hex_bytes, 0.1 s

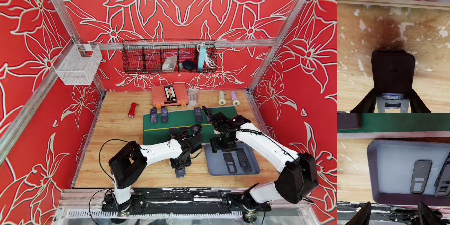R 248 743 321, 0 100 -1, 100 0 8, 68. L 43 828 279, 0 100 3, 99 0 14, 47. Camera 864, -2 79 61, 100 2 0

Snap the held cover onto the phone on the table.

80080080080080080041B80280181F800800800F9F
